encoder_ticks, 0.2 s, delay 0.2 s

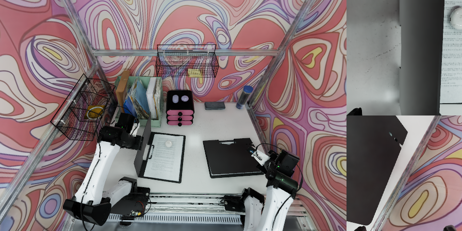R joints -30 32 40 -50 -5 -80, 189 -394 180, 69 -28 -67, 49 -50 71, 62. L joints -6 59 72 -83 -1 -3, 190 282 227, 34 -2 -94, -6 -100 0, 56. Camera -143 38 891, 63 8 -77, 9 -100 -2
1712,2413,2498,1477,1990,1143,62,1975,2719,2867,1102,2036,2015,56

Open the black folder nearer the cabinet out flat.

1489,2359,2381,1477,1809,891,63,1975,2719,2867,1102,2036,2015,57
